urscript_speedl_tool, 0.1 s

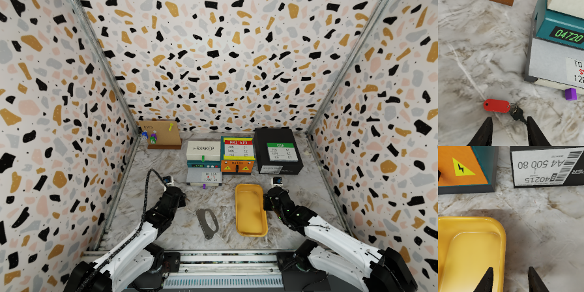R 249 809 355, -8 71 70, 99 11 0, 37. L -188 812 368, -3 64 77, 97 -16 17, 36. Camera 905, 1 78 63, 100 -2 0

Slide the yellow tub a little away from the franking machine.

speedl(in_tool([-0.050, -0.033, 0.052, 0.06, -0.15, 0.02]), a=5) # right
rq_move(158) # right
speedl(in_tool([-0.087, 0.108, -0.031, -0.07, -0.66, -0.16]), a=5) # left
rq_move(157) # left
